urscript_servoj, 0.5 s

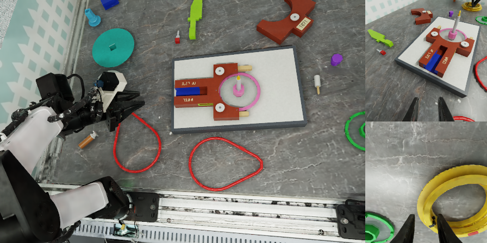R joints -16 105 67 -52 -1 -32, 310 -389 43, 2 0 -100, 27 -96 0, 30. L joints 24 76 33 -33 61 76, 256 259 109, 47 -75 -47, -85 -53 -1, 22. Camera -1 3 712, 31 21 -93, 7 -98 -20
servoj([-0.2706, 1.8260, 1.1763, -0.9078, -0.0154, -0.5544]) # right
rq_move(173) # right
servoj([0.4152, 1.3233, 0.5730, -0.5793, 1.0693, 1.3220]) # left
rq_move(195) # left

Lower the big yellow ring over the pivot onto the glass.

servoj([-0.2714, 1.8473, 1.1334, -0.8466, -0.0148, -0.5328]) # right
rq_move(196) # left
